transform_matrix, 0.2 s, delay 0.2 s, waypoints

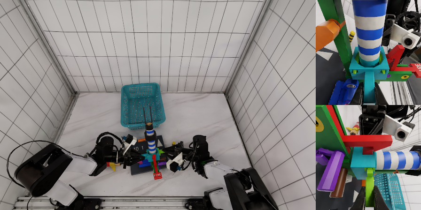R 223 -97 121, 26 93 -25, 50 10 86, 11. L 199 15 110, 6 -97 -23, -84 -17 51, 14. Camera -123 -60 886, 65 0 -76, 0 -100 0
right matrix: -0.827 0.499 0.257 0.223 0.348 0.097 0.932 -0.097 0.440 0.861 -0.254 0.121; gripper: 0.011
left matrix: 0.532 -0.844 0.059 0.199 -0.162 -0.171 -0.972 0.015 0.831 0.508 -0.228 0.110; gripper: 0.014

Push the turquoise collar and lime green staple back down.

right matrix: -0.775 0.599 0.202 0.205 0.351 0.142 0.926 -0.099 0.525 0.788 -0.320 0.093; gripper: 0.000
left matrix: 0.604 -0.797 0.018 0.181 -0.219 -0.188 -0.957 0.021 0.766 0.574 -0.288 0.084; gripper: 0.000
